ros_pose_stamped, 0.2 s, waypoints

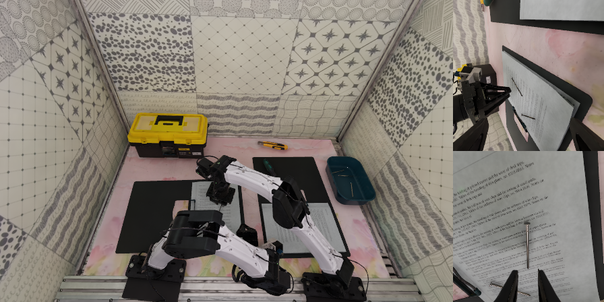R 259 108 51, 1 0 -100, -24 -97 0, 23. L 111 8 84, 82 15 -55, -53 -14 -84, 88. Camera -208 67 902, 66 4 -75, 8 -100 3
right_pose: {position: {x: 0.2592, y: 0.1075, z: 0.0512}, orientation: {x: -0.993, y: 0.122, z: -0.003, w: 0.001}}
right_gripper: {position: 0.0228}
left_pose: {position: {x: 0.1113, y: 0.0077, z: 0.0843}, orientation: {x: -0.688, y: 0.548, z: -0.313, w: 0.358}}
left_gripper: {position: 0.0885}

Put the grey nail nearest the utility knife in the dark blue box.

right_pose: {position: {x: 0.2676, y: 0.1064, z: 0.0359}, orientation: {x: -0.993, y: 0.122, z: -0.003, w: 0.002}}
right_gripper: {position: 0.0190}
left_pose: {position: {x: 0.1113, y: 0.0077, z: 0.0843}, orientation: {x: -0.688, y: 0.548, z: -0.313, w: 0.357}}
left_gripper: {position: 0.0882}
